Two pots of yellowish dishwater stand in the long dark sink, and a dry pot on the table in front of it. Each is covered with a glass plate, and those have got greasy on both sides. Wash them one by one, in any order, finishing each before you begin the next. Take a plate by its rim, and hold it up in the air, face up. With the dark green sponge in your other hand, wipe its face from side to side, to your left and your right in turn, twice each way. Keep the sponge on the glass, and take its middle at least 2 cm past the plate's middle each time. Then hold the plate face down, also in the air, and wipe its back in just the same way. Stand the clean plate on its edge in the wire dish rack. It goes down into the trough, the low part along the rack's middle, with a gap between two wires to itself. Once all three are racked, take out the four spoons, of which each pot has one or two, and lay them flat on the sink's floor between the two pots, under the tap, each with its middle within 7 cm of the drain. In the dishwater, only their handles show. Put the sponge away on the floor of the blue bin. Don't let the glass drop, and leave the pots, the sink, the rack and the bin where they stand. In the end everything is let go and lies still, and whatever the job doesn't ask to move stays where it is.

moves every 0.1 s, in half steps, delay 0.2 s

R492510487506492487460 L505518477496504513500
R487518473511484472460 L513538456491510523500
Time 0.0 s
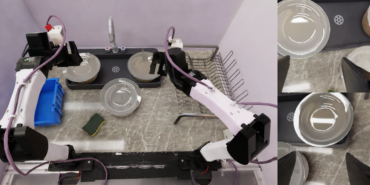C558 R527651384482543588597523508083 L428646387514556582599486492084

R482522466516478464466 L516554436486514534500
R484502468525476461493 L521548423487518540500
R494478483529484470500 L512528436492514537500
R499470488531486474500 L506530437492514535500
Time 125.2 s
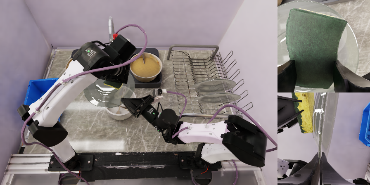C558 R488648336430482570485598510004 L481639357498577563598513488053

R504482498503500506497 L459496507503496496490
R504482498503500506497 L436500504
R504482500503500506497 L420498504
R504484500503500506497 L422500502
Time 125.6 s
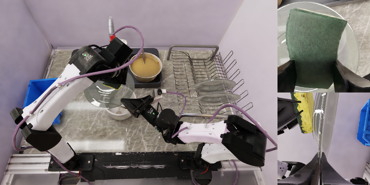C558 R488649336430483570486599510004 L478640357499575566599510489053

R502484498 L432502500
R502488498 L458504501498508502490
R502490498 L474508503498508502490
R502492500 L497510504498508502490
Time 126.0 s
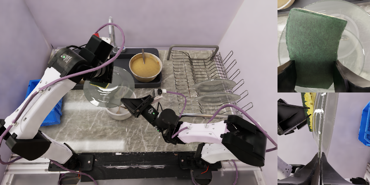C558 R488648336430482569484598510004 L465638357498575567599509493053

R500494500 L509510505496506500490
L527510505
L547510506
L567510508
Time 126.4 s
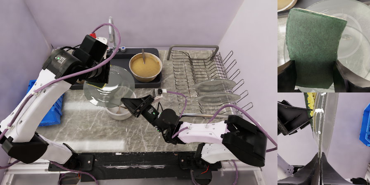C558 R488647336431481569484598511004 L464638357499574567599510491053

L582512508
L577514505494496501490
L567514504496494502490
L545514503496492502490
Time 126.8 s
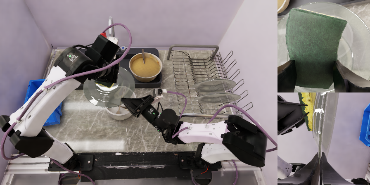C558 R488647336431481569484598511004 L474637358502574567599509487053

L524514501496492502490
L504514501494492503490
L494516501494494503490
L476516501494496503490
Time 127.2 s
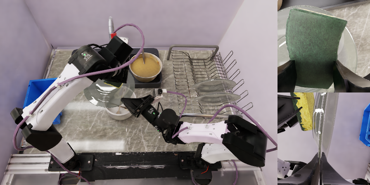C558 R488647336431481569484598511004 L481638358501574567599509488053

L456516501495496505490
L433514498495498505490
R500494500 L415510498495498505490
R502492500 L415508496497500504490
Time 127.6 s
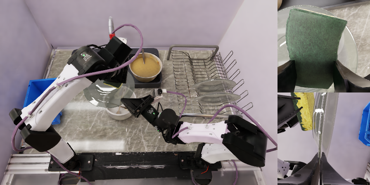C558 R488648336430482569485598510004 L479638358501574567599508489053

R502492500 L425508495497504504490
R502492502 L451510498497506504490
R502494502 L472512501495508505490
R500496502 L494512503494506503490
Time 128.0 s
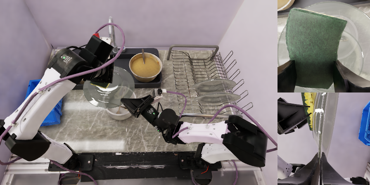C558 R488647336430482569485598510004 L466638357498574567599509493053

L506514503494506503490
L527514505494504503490
L545514505494504503490
L567514508494502501490
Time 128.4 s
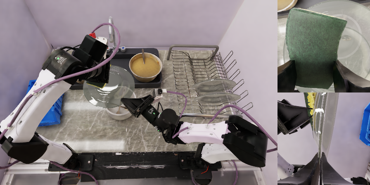C558 R488647336430481569484598511004 L464637357499574567599509491053

L581516506
L577516505494498501490
L567516502494494501490
L540516501494494503490
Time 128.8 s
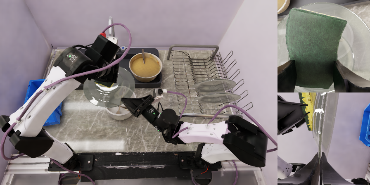C558 R488647336431481569484598511004 L473637358502574568599510487053

L524516501494494503490
L512516501494494503490
L504502500494494503490
L500488500494496503490
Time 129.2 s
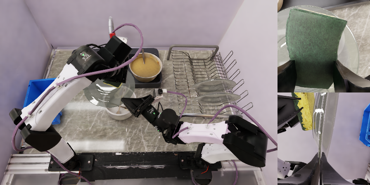C558 R488647336431481570484598511004 L480638358501574568599509488053

L490472499495496505490
R498504498 L482462498495498505490
R498514500 L481476496493498505490
R498520500497500492497 L483498494491498507490
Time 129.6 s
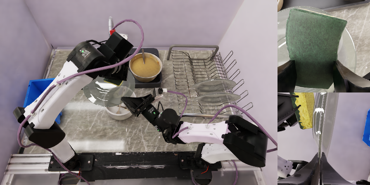C558 R489644336431478569481597512004 L481633358502573568599508489053

R498520500497500492497 L485518496489498509490
R498520500497500492497 L490522499491498509490
R498520500497500492497 L494518503493498507490
R498520502497500494497 L495516505493498505490
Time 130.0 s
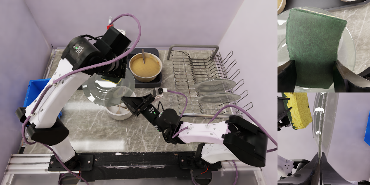C558 R489644336431477569480597513004 L480629357502573568599508489053

R498516500497500494497 L497516504495498505490
R500514500 L499508504
R500510500 L500500500
R502506500
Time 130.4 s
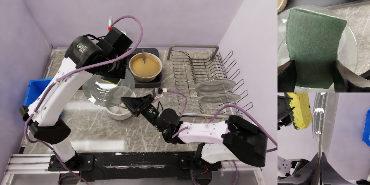C558 R488645336431479569482598512004 L479632358499575566599511489053

R502504500
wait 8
R519518508500498486497 L472492499
R536534518501494474497 L443488499
R549544524500492464497 L415486496
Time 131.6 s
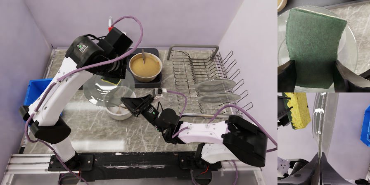C558 R488646336430481569483598511004 L479632358499576565599511489053

R556544529501490460497 L403484494
R547544522501488460497 L413486495502506500490
R548544516497488460497 L421502500500506500490
R552544514493490461497 L428520505498506500490
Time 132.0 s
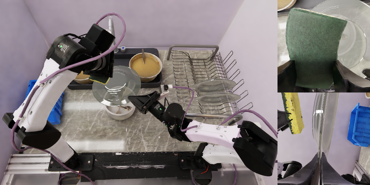C558 R496651341428490569496599511004 L465630357497576565599509493053

R562540516489494463497 L426534505496506500490
R550526512492496471497 L450526506498506500490
R552514516491500475497 L453524508500506498490
R553502518489504479497 L451530510501506496490
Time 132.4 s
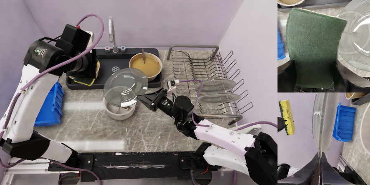C558 R505656345426504567513599507004 L451632356495578563600509496053

R563488522487508479497 L436544508498504496490
R551472524492508487497 L449534508
R552460526493510489497 L455532510502506498490
R553460524491510489497 L455538514501506496490
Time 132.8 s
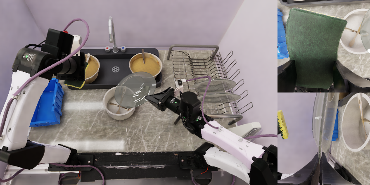C558 R515661348430518569524597498004 L440637356494579561600508500053

R563462524486514488497 L441550511498504496490
R553466520491512489497 L451540512
R555466519491512489497 L455538514502506498490
R555468517487512490497 L455542514502506498490
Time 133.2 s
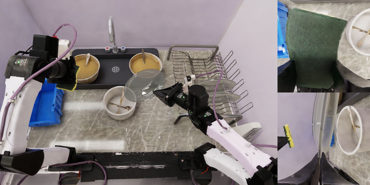C558 R524658353437526573528596490004 L429643355493581559600506503053

R565464522485516490497 L441552511500502496490
R555464519489514491497 L451542510
R553464518489514491497 L455542512500504498490
R553468518485514492497 L453544512500506498490
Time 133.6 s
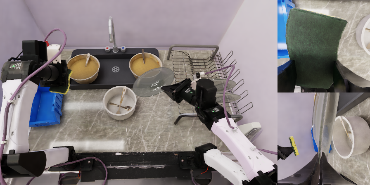C558 R533656357446534577531593481004 L420650355492582557600505507053

R563468522481518490497 L441554511500502496490
R553472522485514492497 L449546510
R553472520483516492497 L453546512498502496490
R553476520481516492497 L451550514498504496490
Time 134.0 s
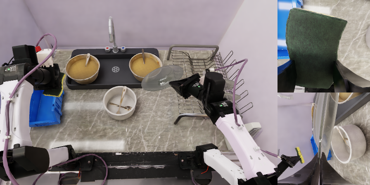C558 R542652362455540580531591472004 L410656355491583554599503511053

R563472524479520493497 L439562514493500495490
R553474520485516492497 L447560511492500497490
R557474519483518492497 L449560512491500495490
R557476519481518490497 L449558512491498495490
